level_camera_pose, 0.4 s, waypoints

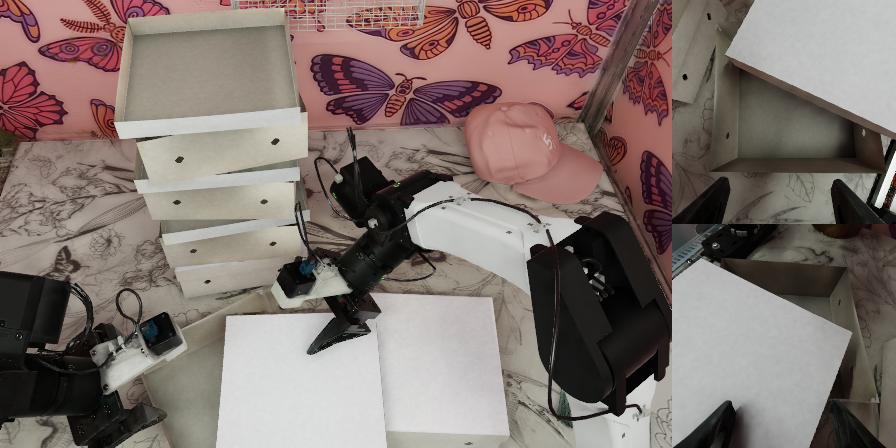R -34 682 380, -67 65 -35, -51 -7 86, 71. L -213 661 282, 43 83 34, 48 11 -87, 74. Camera 803, 1 78 62, 100 -1 0
R491671345433565465449493586071 L447665321543583534548511413074

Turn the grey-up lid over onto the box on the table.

R509665340425563481471494596044 L453668323561576520526505403075
